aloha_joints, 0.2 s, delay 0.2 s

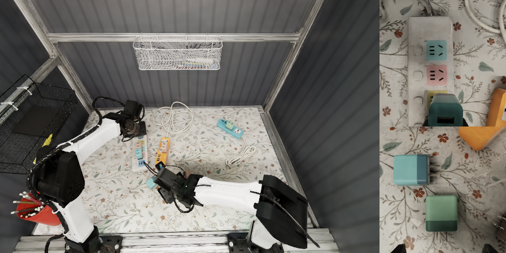R joints 63 93 55 -21 13 19, 203 22 80, 40 35 -84, 65 -76 0, 67. L joints -18 111 90 -42 -12 -24, 462 189 128, 49 5 -87, 14 -99 2, 26. Camera -52 -61 793, 63 -1 -77, -2 -100 0
[-0.320, 1.934, 1.577, -0.728, -0.206, -0.421, 0.27, 1.093, 1.619, 0.962, -0.367, 0.220, 0.334, 0.71]

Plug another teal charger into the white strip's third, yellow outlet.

[-0.312, 1.929, 1.557, -0.703, -0.237, -0.426, 0.11, 1.094, 1.618, 0.974, -0.383, 0.230, 0.340, 0.72]
